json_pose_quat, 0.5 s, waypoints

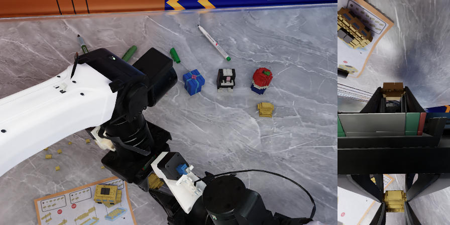R 236 16 77, 57 69 -45, 77 -64 0, 26. L 252 36 84, -18 -23 -96, 77 -63 1, 34. Camera -13 17 703, 54 -2 -84, -1 -100 2
{"right": {"position": [0.236, 0.016, 0.077], "rotation": [0.223, -0.770, -0.363, -0.475], "gripper": 0.026}, "left": {"position": [0.252, 0.036, 0.084], "rotation": [0.067, 0.894, 0.423, -0.131], "gripper": 0.034}}

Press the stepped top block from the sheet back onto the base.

{"right": {"position": [0.238, 0.020, 0.085], "rotation": [0.224, -0.764, -0.357, -0.489], "gripper": 0.000}, "left": {"position": [0.256, 0.038, 0.092], "rotation": [0.054, 0.894, 0.425, -0.131], "gripper": 0.024}}
